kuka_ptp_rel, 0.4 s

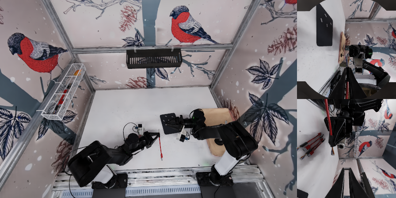R joints 18 100 33 63 -70 -91, 279 -46 181, 1 100 -1, 4 1 100, 12. L joints -43 84 13 62 18 -88, 223 19 143, 47 -87 -16, 8 -14 99, 7. Camera -101 73 891, 64 0 -77, -2 -100 -1

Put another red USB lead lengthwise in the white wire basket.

R: PTP_REL {A1 2.10, A2 1.31, A3 0.85, A4 1.19, A5 2.01, A6 0.87}
R: GRIP(0.0)
L: PTP_REL {A1 -0.91, A2 -0.10, A3 -0.12, A4 0.73, A5 -1.65, A6 -1.06}
L: GRIP(0.0)
